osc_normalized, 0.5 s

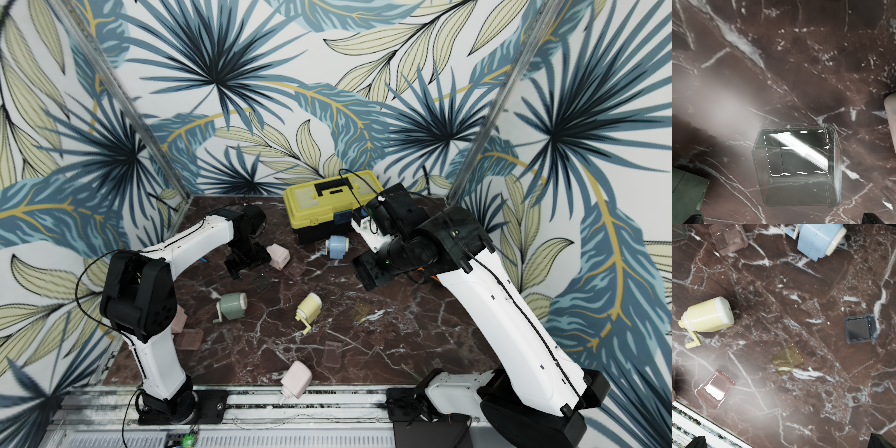R 229 -154 317, 34 21 -92, 53 -85 0, 79. L 343 186 75, -5 1 -100, 58 -82 -4, 75. Camera -42 -63 801, 62 -2 -78, -1 -100 1

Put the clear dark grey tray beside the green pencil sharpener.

[0.000, 0.000, 0.000, 0.000, 0.000, 0.000, -0.70, 0.003, -0.006, -0.001, -0.009, 0.004, 0.004, -0.63]
